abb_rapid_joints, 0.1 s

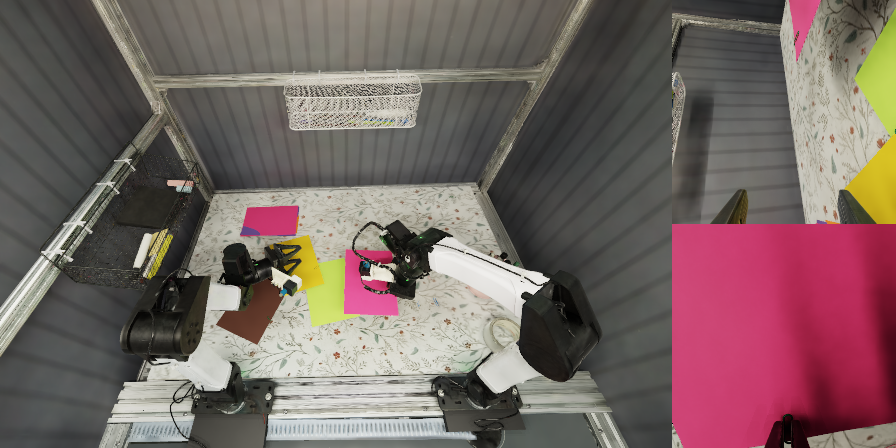R joints 32 92 66 -57 -6 -41, 241 -121 103, 3 16 -99, 97 -25 -1, 6. L joints -2 96 27 49 52 99, 354 158 121, 54 -81 -21, -22 11 -97, 54. Camera -79 23 821, 62 2 -79, -1 -100 -3
T_ROB_R: MoveAbsJ [32.5,91.6,65.8,-57.5,-6.3,-41.2], vmax, fine, tool0;
T_ROB_R: g_MoveTo 6.3;
T_ROB_L: MoveAbsJ [-1.9,96.4,27.1,49.4,52.4,99.1], vmax, fine, tool0;
T_ROB_L: g_MoveTo 53.8;

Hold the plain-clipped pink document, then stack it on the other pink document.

T_ROB_R: MoveAbsJ [31.7,87.1,65.5,-60.5,-7.1,-43.8], vmax, fine, tool0;
T_ROB_R: g_MoveTo 1.6;
T_ROB_L: MoveAbsJ [-5.3,101.1,26.3,60.2,58.7,97.8], vmax, fine, tool0;
T_ROB_L: g_MoveTo 53.9;
